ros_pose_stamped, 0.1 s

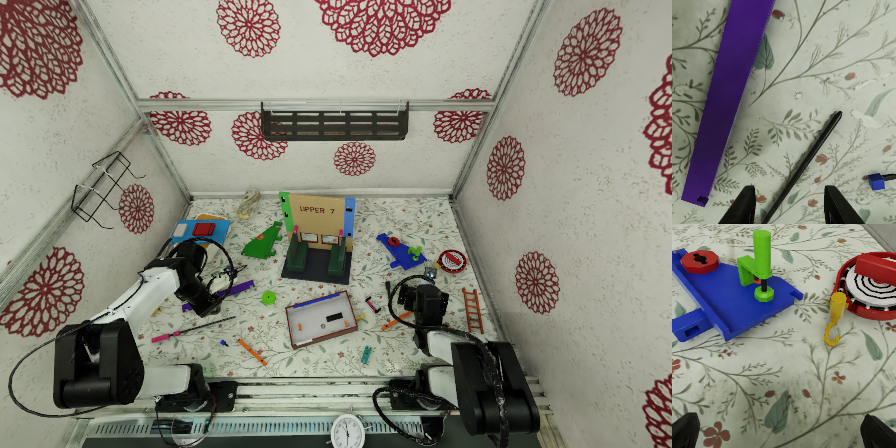R 287 -337 46, 82 -21 -54, -25 -97 0, 93. L 226 307 74, 8 -5 -100, -70 -72 -2, 40. Camera -130 -64 879, 64 0 -77, -1 -100 0
right_pose: {position: {x: 0.2870, y: -0.3373, z: 0.0463}, orientation: {x: 0.870, y: -0.109, z: 0.477, w: 0.062}}
right_gripper: {position: 0.0934}
left_pose: {position: {x: 0.2260, y: 0.3075, z: 0.0737}, orientation: {x: 0.925, y: -0.376, z: 0.048, w: 0.008}}
left_gripper: {position: 0.0402}

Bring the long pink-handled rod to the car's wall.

right_pose: {position: {x: 0.2871, y: -0.3373, z: 0.0464}, orientation: {x: 0.870, y: -0.109, z: 0.477, w: 0.062}}
left_pose: {position: {x: 0.2056, y: 0.3328, z: 0.0672}, orientation: {x: 0.882, y: -0.467, z: 0.050, w: 0.031}}
left_gripper: {position: 0.0396}
